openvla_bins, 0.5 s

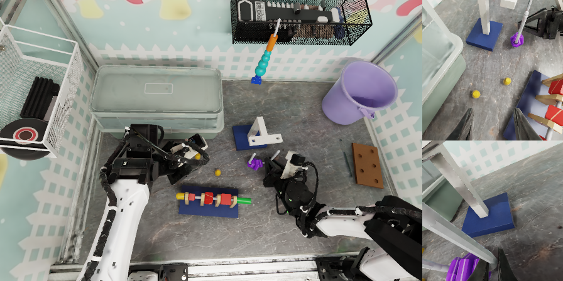R 208 74 746, -28 -72 63, 88 8 48, 9. L -54 57 619, 61 -3 80, 46 83 -32, 42. Camera 750, 7 -40 -91

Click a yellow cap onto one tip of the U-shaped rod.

128 128 128 128 128 128 0 140 150 174 116 135 169 111
